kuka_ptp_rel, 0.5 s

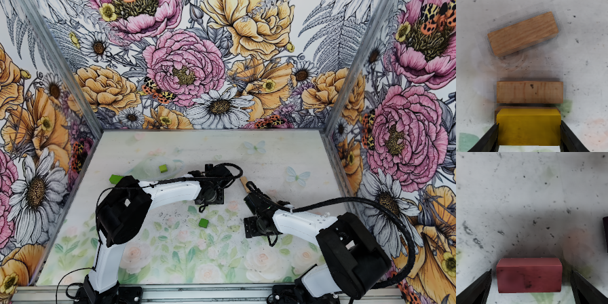R joints 33 83 35 -29 7 26, 223 -187 19, 26 2 -96, 11 -99 1, 84. L joints -47 121 84 -36 -17 -45, 347 1 35, 41 0 -91, 1 -100 1, 59. Camera -139 -58 884, 65 -1 -76, -1 -100 0

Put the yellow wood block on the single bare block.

R: PTP_REL {A1 0.03, A2 0.18, A3 0.14, A4 0.04, A5 0.00, A6 0.02}
R: GRIP(82.8)
L: PTP_REL {A1 -0.04, A2 0.17, A3 0.15, A4 0.21, A5 -0.35, A6 0.04}
L: GRIP(18.8)
